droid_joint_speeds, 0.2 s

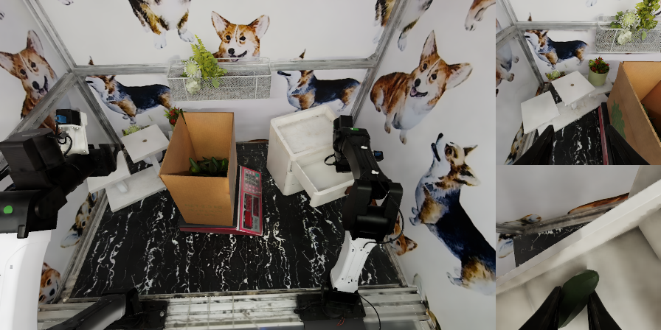R joints -11 111 102 -60 22 88, 432 -444 180, 26 -44 -86, -93 12 -34, 30. L joints 1 62 91 -52 1 0, 299 304 445, 93 0 -38, 0 -100 0, 59. Camera -122 -47 854, 65 -2 -76, -4 -100 -1

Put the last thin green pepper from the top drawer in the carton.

[0.00, 0.01, 0.01, -0.01, 0.00, 0.00, 0.72, 0.00, 0.00, 0.00, 0.00, 0.00, 0.00, 0.36]
